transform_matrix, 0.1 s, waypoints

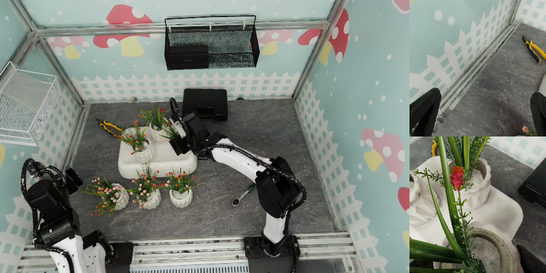R 391 24 175, 58 47 -67, 63 -77 1, 85. L 211 436 232, 77 52 -37, 56 -83 0, 91. Camera -133 -45 957, 56 -3 -83, -4 -100 1
right matrix: 0.514 0.633 0.579 0.391 0.428 -0.774 0.466 0.024 0.743 0.008 -0.669 0.175; gripper: 0.085
left matrix: 0.307 0.557 0.772 0.211 0.206 -0.831 0.518 0.436 0.929 0.000 -0.370 0.232; gripper: 0.091

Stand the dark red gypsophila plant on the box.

right matrix: 0.480 0.650 0.589 0.389 0.416 -0.760 0.499 0.042 0.772 0.005 -0.635 0.186; gripper: 0.063
left matrix: 0.304 0.560 0.771 0.211 0.202 -0.829 0.522 0.436 0.931 -0.003 -0.365 0.233; gripper: 0.092
